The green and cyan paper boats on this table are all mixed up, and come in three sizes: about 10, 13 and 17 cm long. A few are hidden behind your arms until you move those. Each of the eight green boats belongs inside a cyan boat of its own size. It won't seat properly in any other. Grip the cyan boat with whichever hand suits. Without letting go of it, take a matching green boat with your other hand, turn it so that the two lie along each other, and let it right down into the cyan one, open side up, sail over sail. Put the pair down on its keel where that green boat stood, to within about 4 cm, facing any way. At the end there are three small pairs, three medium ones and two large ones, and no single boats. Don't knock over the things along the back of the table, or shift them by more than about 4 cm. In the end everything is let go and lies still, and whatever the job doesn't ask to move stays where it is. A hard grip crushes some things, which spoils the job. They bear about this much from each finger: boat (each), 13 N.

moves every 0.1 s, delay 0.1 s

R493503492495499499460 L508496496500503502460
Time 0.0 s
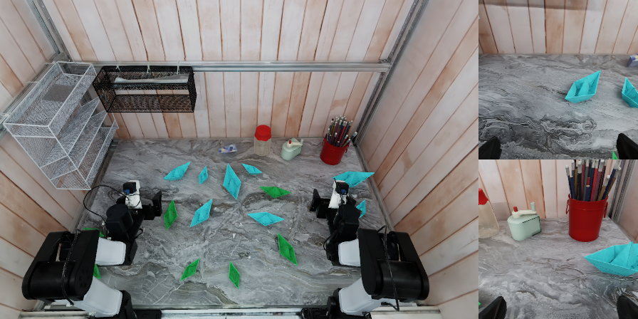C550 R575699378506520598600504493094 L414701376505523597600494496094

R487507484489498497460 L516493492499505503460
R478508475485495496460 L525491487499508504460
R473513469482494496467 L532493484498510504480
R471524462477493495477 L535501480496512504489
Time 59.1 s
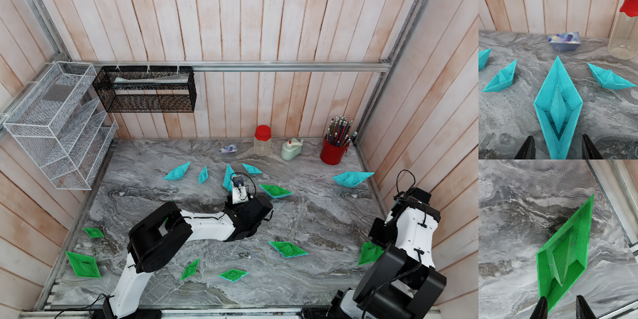C550 R605705331506599511584501445026 L492707382478535591597501523036

R503495502
R502496501
R501497501
hold
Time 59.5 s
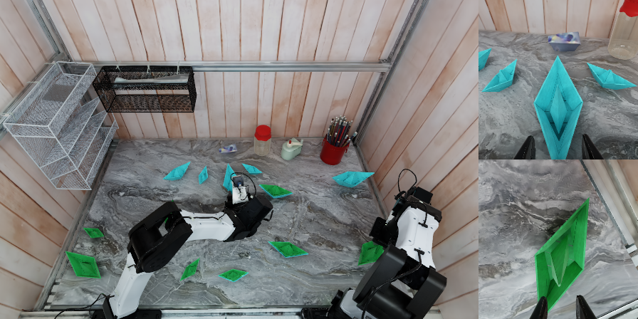C550 R606704331507599511583501445026 L492707382478535591597501523036

hold
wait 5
R500504501500500499500 L500503500
R500509503501499498500 L500505501500500499500
R500517503 L500511502
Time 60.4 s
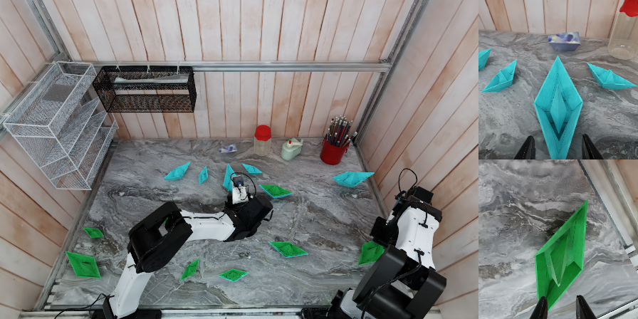C550 R607703332508599512583500445026 L492707382478535591597501523036

R499526502 L499516503
R499530501 L499520502
R500531502 L499521502
R499527501 L500516502
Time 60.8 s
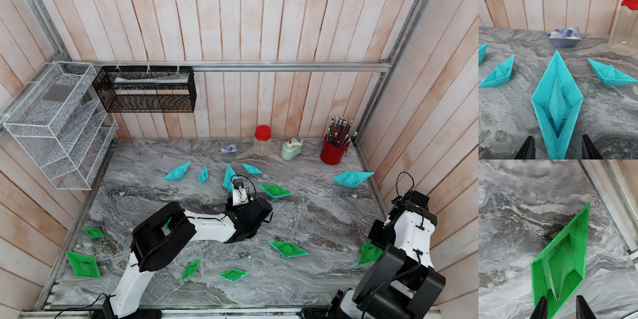C550 R607708332509599513583500445026 L493711382479535591597500523036

R496525498498500502500 L500513502
R496518498498500502500 L499508501
R496514498497500502500 L499506501
R496512498497500502500 L499505501
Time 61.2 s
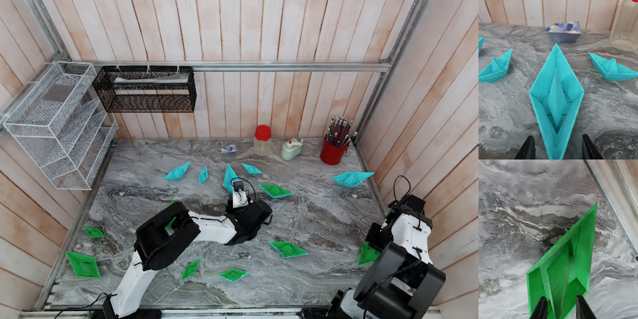C550 R607713332510599514583500445026 L493714382479534591597500523036

R496511497497500502500 L499504501
R496511497498500502500 L499505501
R496511497498500502500 L499505501
R496510497 L499505501
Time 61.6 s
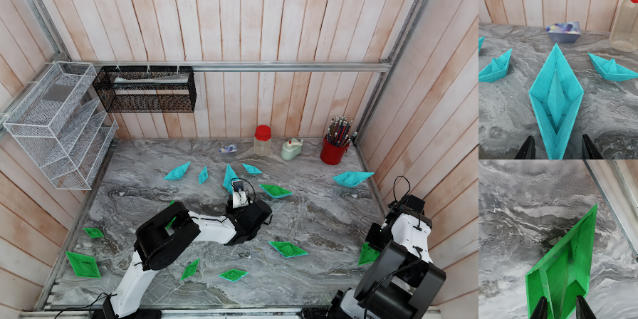C550 R607714332509599513583499444026 L493714382479534592597499523036

R497506498 L498504501
R498502500 L499502501
hold
hold
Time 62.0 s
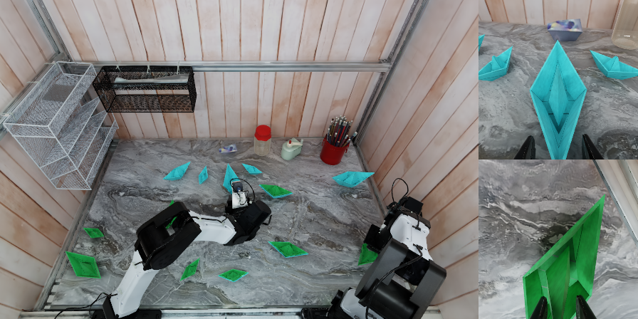C550 R606715331508599512583500444026 L492715382479535591597500523036

hold
hold
hold
L500499500500500501482
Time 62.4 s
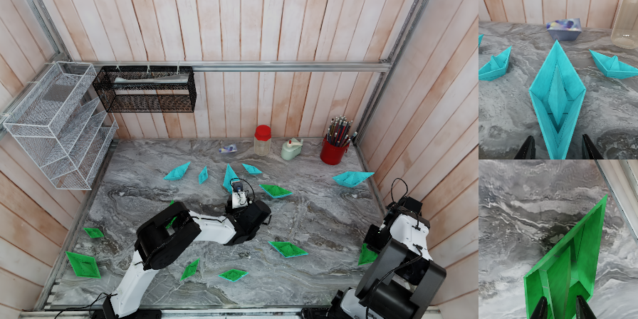C550 R606715331508599511583500444026 L492715382479535591597500522036

L500499500500500501482
L500499500500500500490
hold
hold
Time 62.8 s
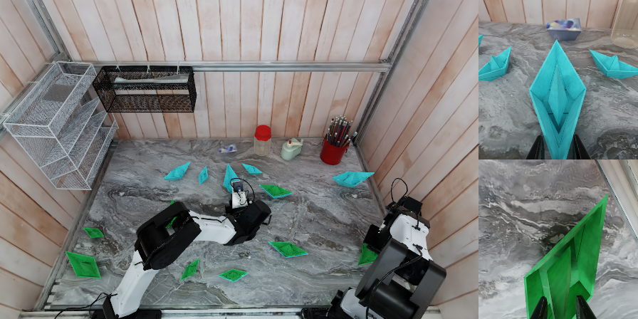C550 R606716331508599511583500444026 L492715382479535591598500522021

hold
R500500500500500500484
R500500500500500500484
R500500500500500500491
hold
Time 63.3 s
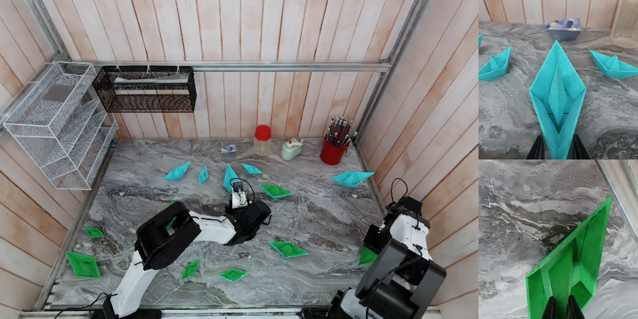C550 R606716331508599511583500444012 L492715382479535591598500522021

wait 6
L501494501501500499500
L502489501502499498500
R501497502501500499500 L502481502503499497500
R503493503502500498500 L502473502503499496500
R503488503503500498500 L501466501503499497500
R503483504503500497500 L501459501503499497500
R503477503503500498500 L513450494505503497500
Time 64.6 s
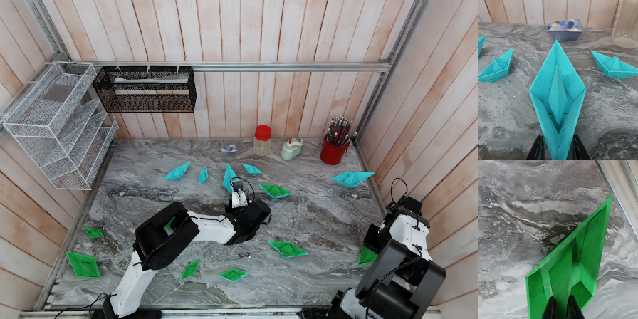C550 R606715332509599512583500445012 L492714382479535591598501522021

R502472502 L524444486506507497500
R499468501501501498500 L536441477507512498500
R494466500 L547440468507516499500
R491465500499503498500 L558443463507521499500
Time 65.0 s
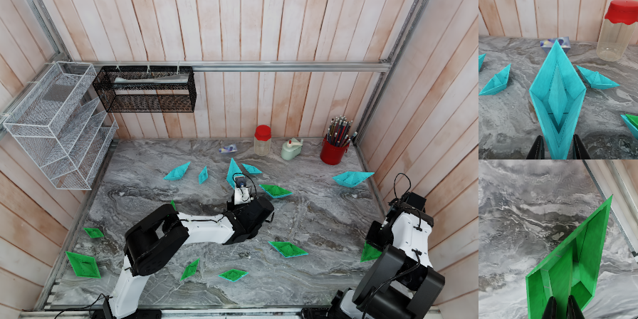C550 R606709332510599514583499445012 L497702378485533593599500516021

R490464499499504497500 L563447463506524499500
R492464498499507496500 L571462462503529499500
R494463497499508496500 L577474461501532500500
R498463497500509495500 L582482458499535500500
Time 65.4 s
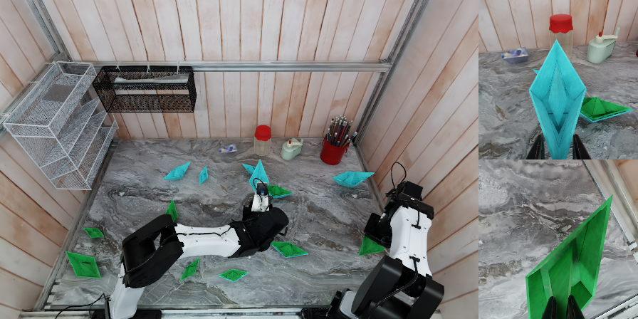C550 R602699333512598513582498443012 L516694367508531595600503491021

R500462497501510495500 L586489456498538500500
R503463497502510494500 L587498455498540500500
R506463498503510494500 L586506453498541501500
R511464498504511494500 L585508451498541500500
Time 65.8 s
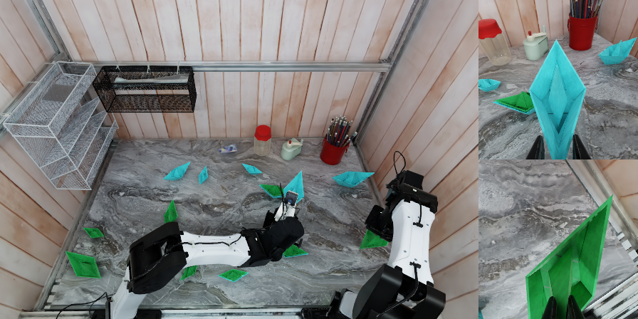C550 R601689334517598513577495437012 L539692355539535585590503457021

R514464498504511494500 L585505449499542499500
R517466499506511493500 L582503448500542497500
R518467500506510493500 L578504448500542496500
R521471500508510494500 L571506450501539495500
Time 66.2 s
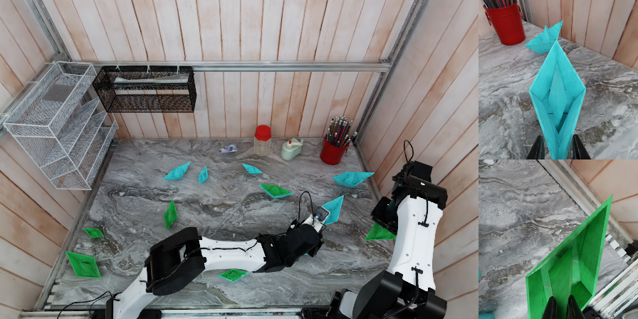C550 R604680335522596517572495431012 L562698343567540563568503427021

R522471500510510494500 L565508451501537495500
R521476500511510495500 L555508456501531494500
R518479502512509495500 L547508460501527493500
R506501505507506498500 L532506471502517493500
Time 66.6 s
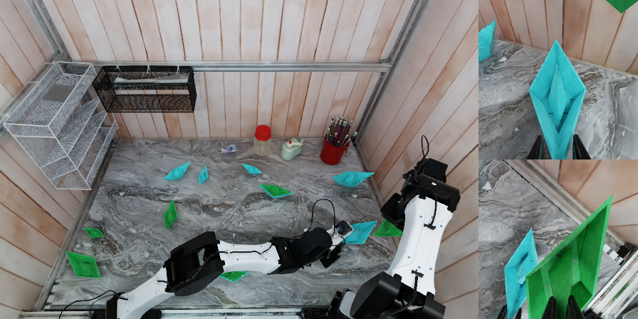C550 R609674334527594520565498424012 L579706334583540539543501410021

R496521507502504501500 L520503482502510493500
R489536505496503504500 L513498488502506493500
R487539504494502505500 L512493490502504493500
R493526504495502503500 L511493491502504494500
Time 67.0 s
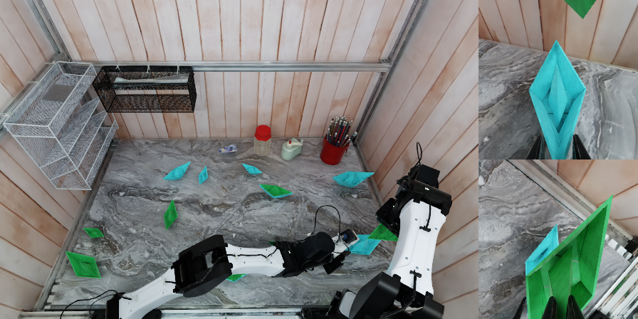C550 R606682333524596517562499422012 L583711330586540532535500406021

R496518503497501501500 L510495491502504495500
R501508503 L509495491502503495500
R503503503 L509493491502503495500
R505499503 L509492492502503494500
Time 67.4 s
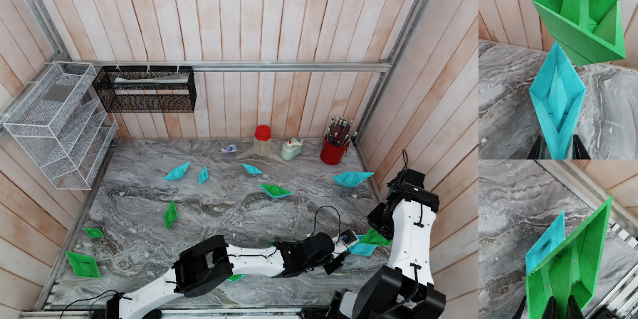C550 R603689333520597513563497422012 L583712330586540532535500406021

R505498503 L509492492502503495500
R505498502 L509492491502503495500
R505498502 L508494492502503496500
R504499502 L506494493501503497500
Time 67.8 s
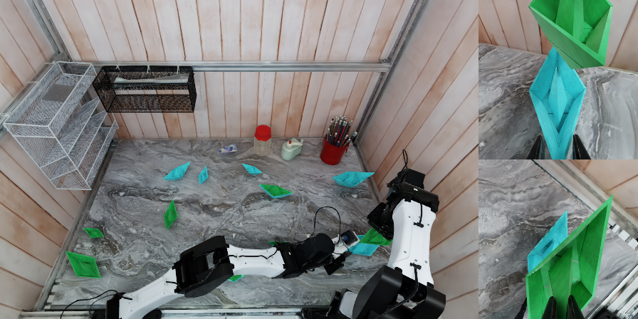C550 R603689334521597513562497422012 L584711330587538531534500406021

R503499502 L504493497501502497500
R502499501 L502493500
L501495502
L500497502
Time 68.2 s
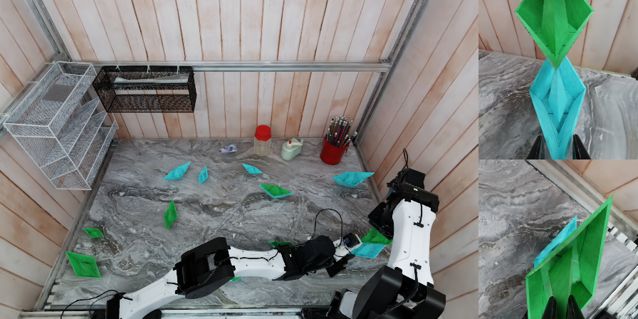C550 R604688334522597513562497422012 L585710328589535530531500405021

L500499502
hold
L499501502
L499501501
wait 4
R497499498500501499500
R493498497501502498500
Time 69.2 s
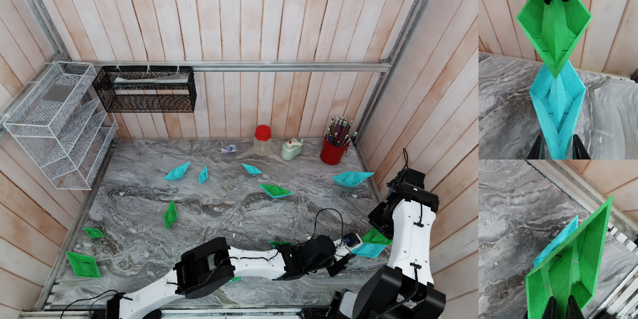C550 R604689334522597513562496421012 L586709328589535529531500405021

R490500495
R489501493
R493506494
R496510496500500500500
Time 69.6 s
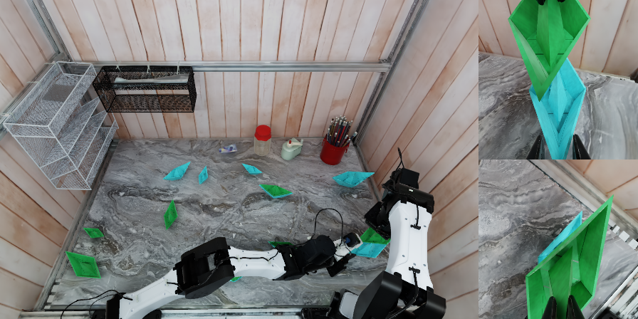C550 R602688334524596514561497421012 L586709328589535529531500405021

R498518497498500503500
R498522498498500506500
R499525499498499508500
R498527500497499510500
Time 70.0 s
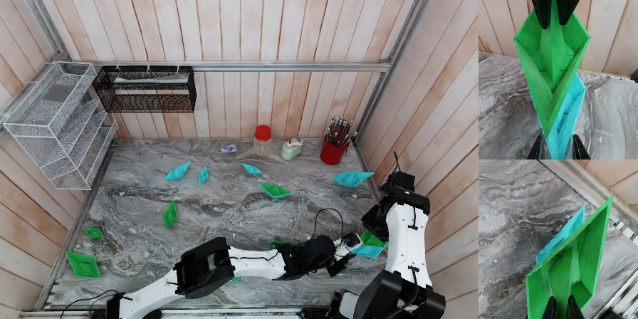C550 R601693334522597512561496421012 L586709328589535529531500405021

R499526500498499509500
R499524501499499507500
R498521500500499505500
R498519499500499503500
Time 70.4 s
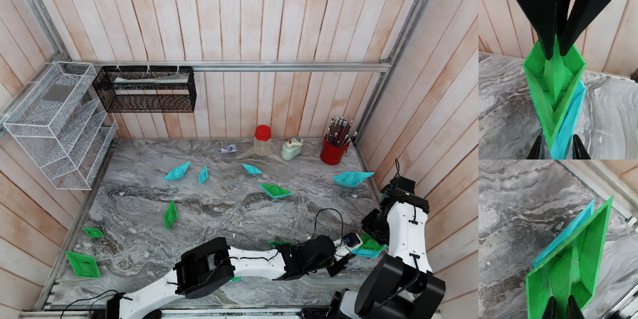C550 R602700334515598509561498420012 L586710328589535529531500405021

R498515498
R498513498
R498510498
R498509498500499503500
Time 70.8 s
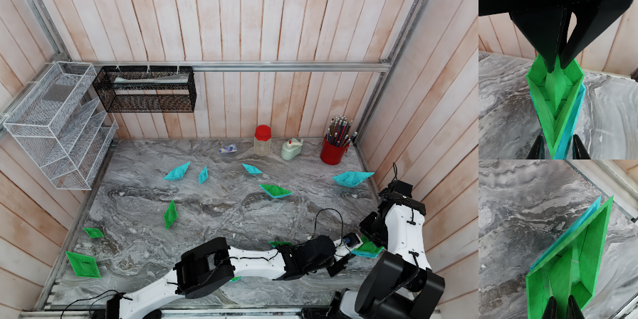C550 R601703334514599509561498421012 L585710328589535530531500405021

R498507498500499503511
R498505498500499503511
R498504497499499502507
R497504496
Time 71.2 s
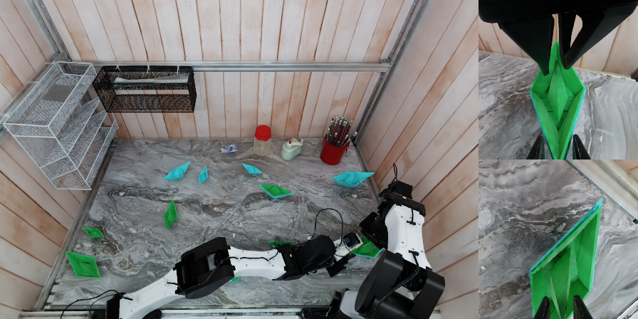C550 R602704334514599509561499421022 L585710328589535530532500405021

R498501496498499502500
R499498495498499503500
R501492495498499503500
R503484497498499503500
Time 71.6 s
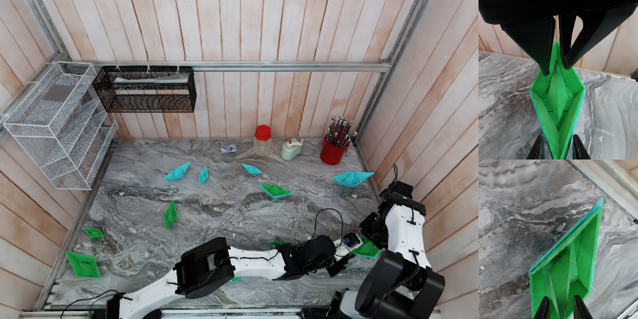C550 R602704334513599509561499421022 L585710328589535530532500405021

R506477500 L500501500
R507474500 L500503500
R494475504499495502500 L501507500
R480477509499491501500 L501511500
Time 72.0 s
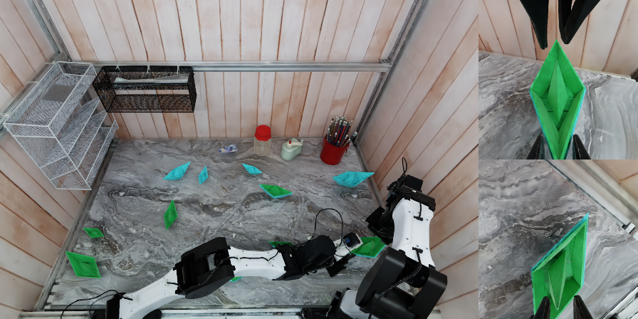C550 R605697335513599509561499421022 L585710328589535530532500405021

R464478516500486501500 L501514501
R454479521500483500500 L501517501
R448479522502482499500 L501518500
R445479523503482498500 L501516499
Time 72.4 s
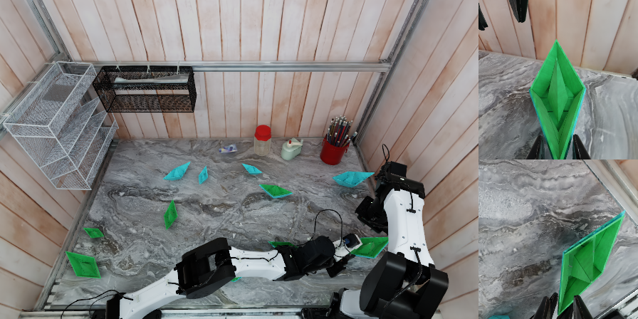C550 R594691342512598513574500433022 L586712328589535530532500405021

R441482522505483498500 L501513500
R439482522507483497500 L500511500
R436485520508483497500 L500509500
R434486520509483496500 L500509500
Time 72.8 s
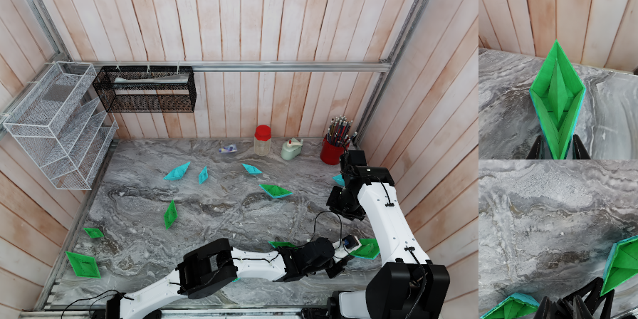C550 R572686350509597521589502454022 L586713328589535530531500405021

R433487521511484496500 L500510500
R431488523512485496500 L500510500
R431489523514486497500 L500511499
R431488523515486497500 L500509499
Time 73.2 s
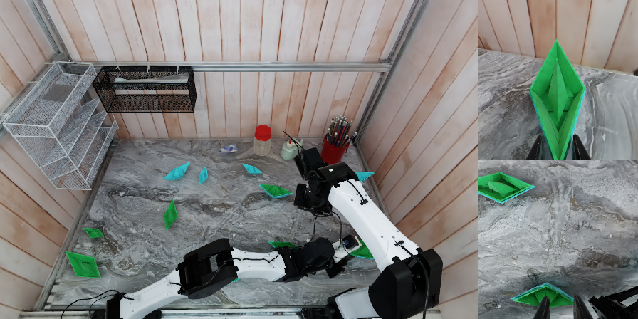C550 R547684354505595530597502478022 L586714328589534530531500405021

R433489521515487497500 L499506500
R433488521516487497500
R437488520516489497500
R440488520516490497500
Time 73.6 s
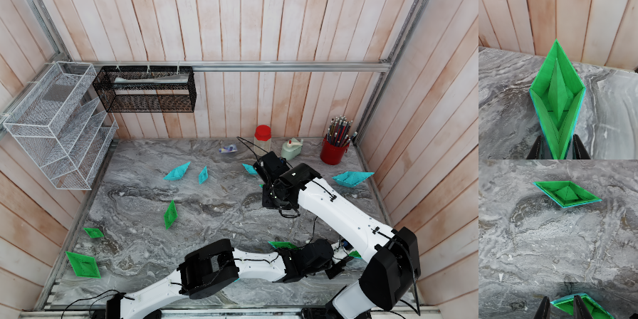C550 R523683357501591541600500498022 L586715328589534530531500405021

R449490516514492498500
R456492512511493499500
R475493508508497500500
R488492507506499500500
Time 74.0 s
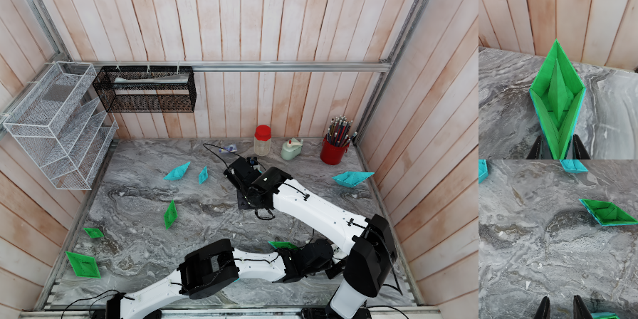C550 R506683360497587550599497510022 L586715328589534530531500405021

R497491507505501500500
R498492506504501500500
R498492505504501501500
R498493505503501500500
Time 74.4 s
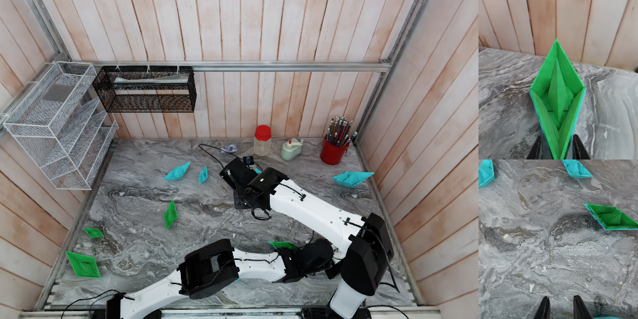C550 R505682360497586552599497510022 L586715328589534530531500405021

R498495504
R498496503
hold
hold
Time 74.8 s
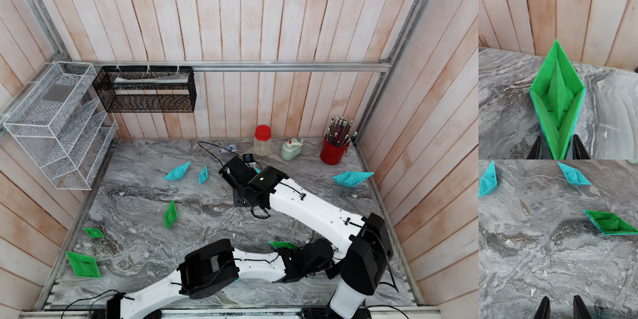C550 R504681361497584554599497510022 L586715328589534530531500405021

hold
hold
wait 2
R497497499500498501500 L500501499500500501516
R494493499500497502500 L500501499499500501516
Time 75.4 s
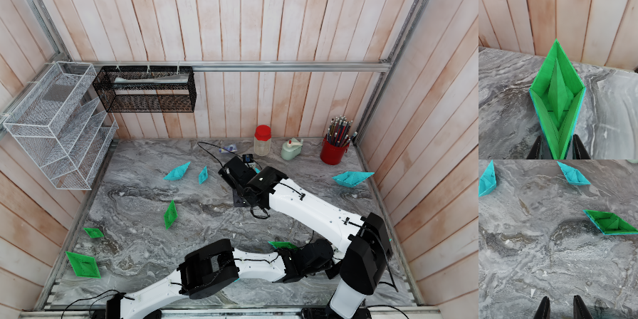C550 R504681361498584554599497509022 L586716328589534529531500405023

R490487500501495503500 L501485500500500499510
R486483500501494504500 L502468501501500495500
R484482499500492505500 L502460501501500495500
R483482498499491505500 L501453501502499494500
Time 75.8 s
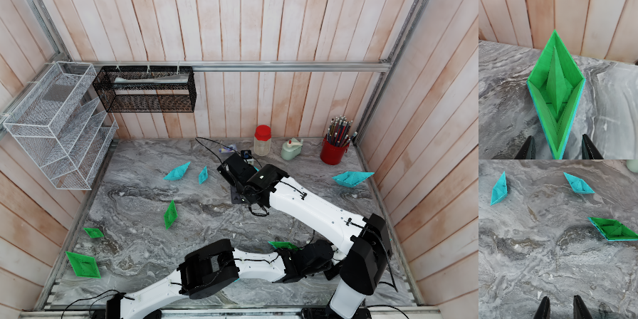C550 R501676363493582557599500511022 L585718327588538528531500405036

R482483497499490505500 L501444500502500494500
R481483497499489504500 L501437499502500493500
R480482496499488504500 L489430505500505493500
R479482497499488505500 L477428509498510493500
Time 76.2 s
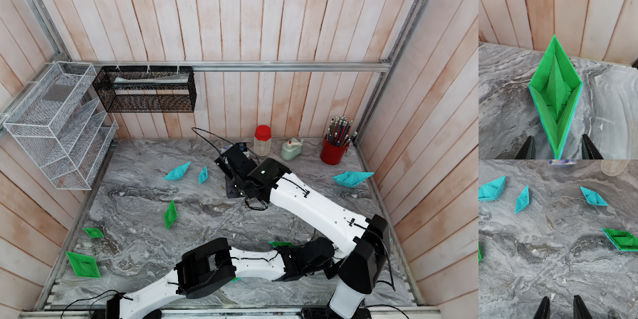C550 R496669363484580558598506518022 L584713327588539527530500405036

R479481497500488505500 L463432520496513493500
R479482496500488505500 L455434533496514492500
R478482496500488505500 L447447539497514491500
R478483496500489505500 L442458537498516491500
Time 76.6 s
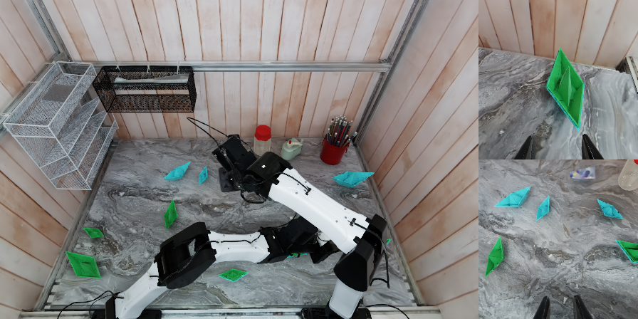C550 R490661364475577558596512526022 L571701334591539516521492402036

R477484497501489504500 L439470534500516490500
R477486496501489504500 L438473533502516488500
R476489496501490503500 L436476534504515486500
R476491497501491503500 L435476535506513485500
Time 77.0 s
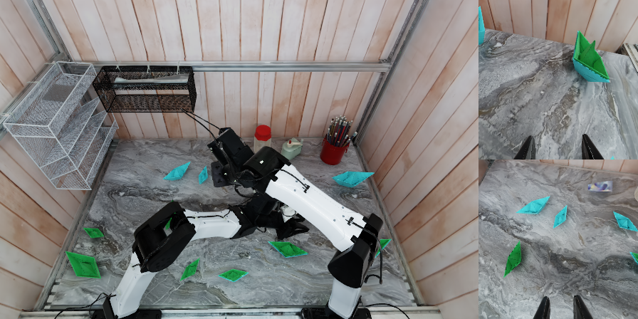C550 R483655364466574558593516534022 L548703349592539505512484402036

R475497497502492502500 L433475536507511485500
R475502497502494501500 L431476535509509486500
R472509497502496500500 L430473535510505487500
R470511500503498500500 L429473536511502489500
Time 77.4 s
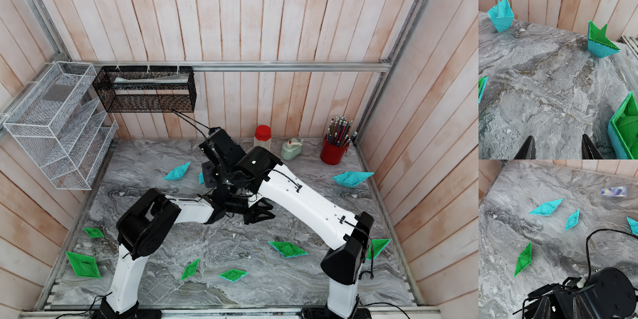C550 R476655363462573557591516539022 L522708363594534500508479402036

R469517503504500500500 L429471535512499491500
R469520504505502500500 L429471536513496493500
R468524506505503500500 L428472534513492495500
R467529506505504499500 L428473533512490497500
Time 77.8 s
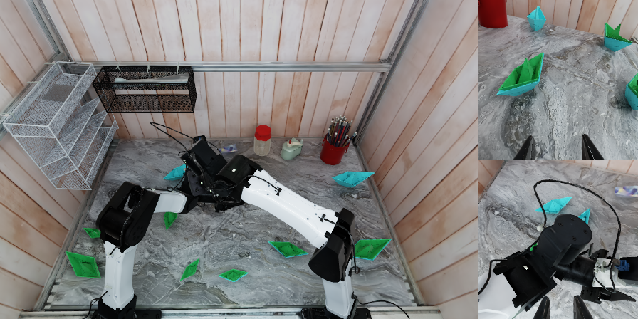C550 R467661362464573558591513541022 L497707376595529509515483403036

R467535507504504499500 L428474532512488500500
R467536507505505499500 L429474532512486501500
R467535507505505500500 L429474530512485502500
R467534507506505501500 L430475529511484503500
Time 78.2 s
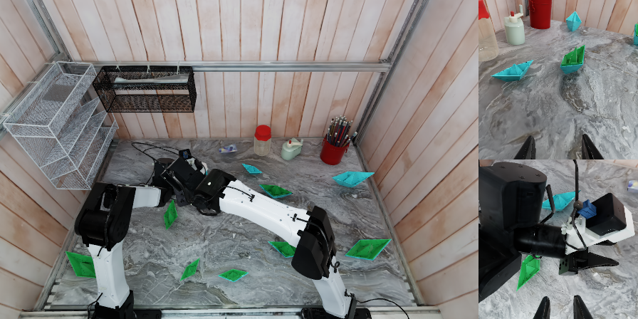C550 R457675362469573561592507538022 L471704387592529528532489406036

R467533508506504502500 L431477529511484504500
R468532508506504502500 L432478529510484505500
R468531508507504503500 L434486529508484506500
R469531506507504503500 L436492530507483507500
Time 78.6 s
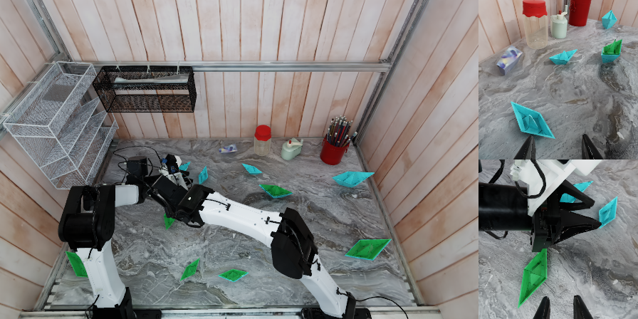C550 R447688362473571565593503536022 L447703395584530546550494413036

R471530504507504502500 L442495530507484507500
R472529504507504501500 L447501529506485506500
R475525504507504502500 L459511524503488505500
R479523504506504502500 L467518520501491503500
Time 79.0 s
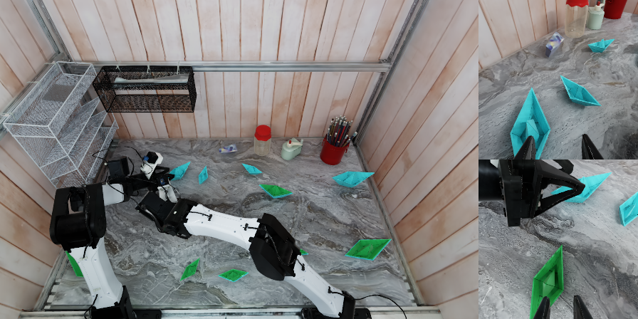C550 R438700362475568569594500534022 L429705401573533559564498423036

R488516503504503502500 L480512515502494503500
R494510504503502501500 L488503513504497502500
R498503504 L493492512506498503500
R499501504 L495489512507499503500
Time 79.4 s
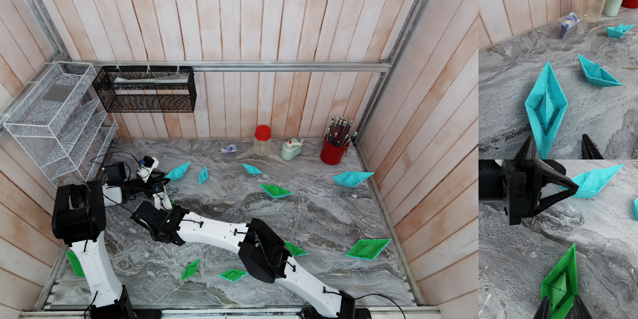C550 R434706362476566571595499532022 L424713402570537561568494427036

R499502503 L495488511506499502500
R499503502 L495489511506499502500
R499503502 L495489511506499502500
R499503502 L495489511506499502500
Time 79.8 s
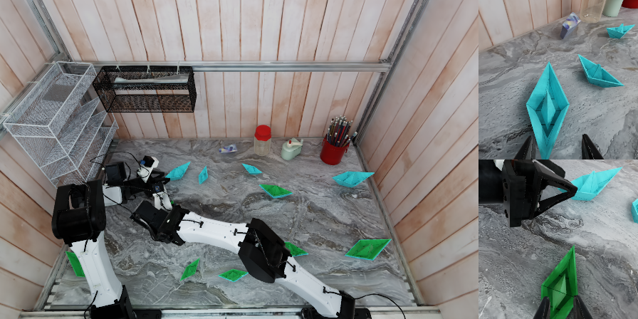C550 R434706362476565572595499532022 L424713402570536562568495427036

R500503502 L495490509505499502500
R500503501 L496493506504499502500
R501502501 L497497503
R501502501 L498499501
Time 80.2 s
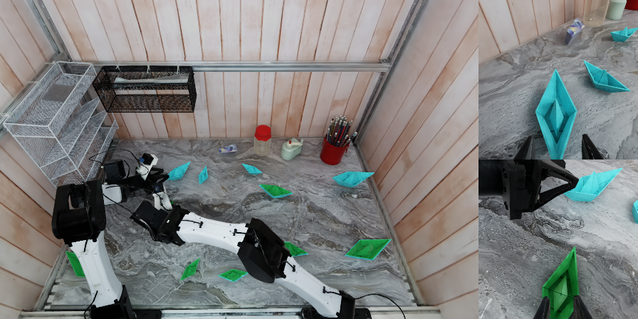C550 R433706362476565572595500532022 L423711405569535564568499427036

R501502501
R501502500
R501502500
R501501500
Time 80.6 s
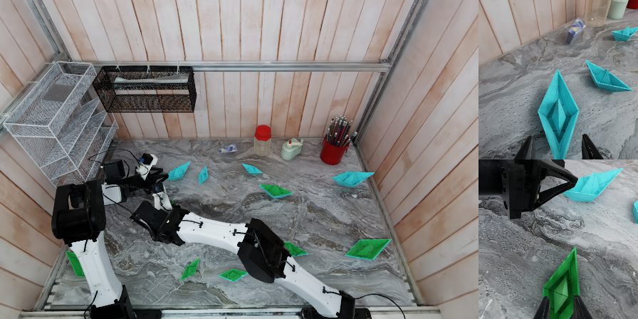C550 R433706362476564573595500532022 L423711405568535564568500427036

R501501500
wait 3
R501505502500500501500 L502502501
R500509504 L503504502
R499517505 L504510502
R497520506 L505516502500500500500
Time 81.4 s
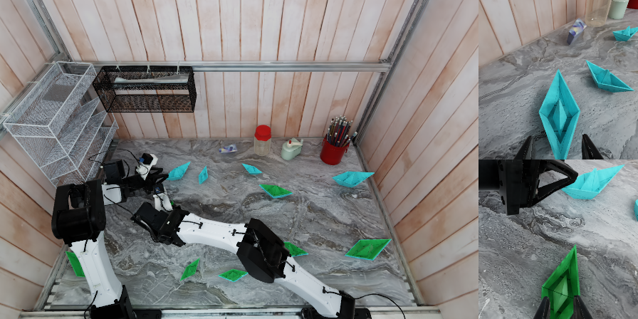C550 R433708362476565573595500532022 L422711405568535565569501427036

R497525506 L505519502
R499527506 L505520501
R500522506 L505517499
R501515506 L505515498
